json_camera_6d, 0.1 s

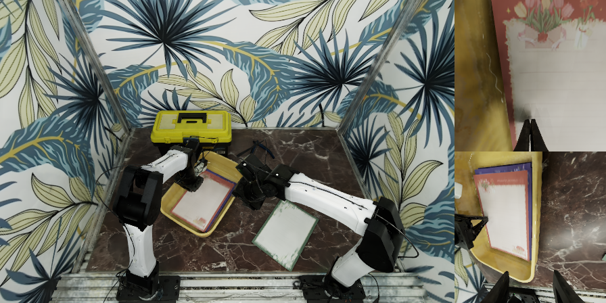R 42 164 790, -40 39 83, 77 63 8, 47. L -152 160 947, 0 61 79, 87 40 -30, 0. Camera 883, 1 -62 -78
{"right": {"position": [0.042, 0.164, 0.790], "rotation": [0.497, -0.671, 0.550, 0.771, 0.633, 0.076], "gripper": 0.047}, "left": {"position": [-0.152, 0.160, 0.947], "rotation": [0.500, -0.685, 0.530, 0.866, 0.399, -0.303], "gripper": 0.000}}

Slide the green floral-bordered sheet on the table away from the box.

{"right": {"position": [0.042, 0.164, 0.790], "rotation": [0.496, -0.671, 0.551, 0.771, 0.633, 0.076], "gripper": 0.047}, "left": {"position": [-0.153, 0.179, 0.963], "rotation": [0.508, -0.661, 0.553, 0.861, 0.398, -0.316], "gripper": 0.000}}
